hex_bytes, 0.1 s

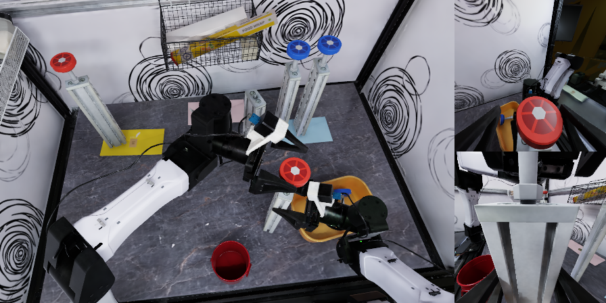R 118 635 237, -95 -3 30, 30 -2 95, 61. L 124 485 243, 93 3 -37, -37 -6 -93, 92. Camera 865, -1 87 50, 100 1 0

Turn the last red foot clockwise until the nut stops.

8008008008008008009347FA8017F48E67FC7FB00A
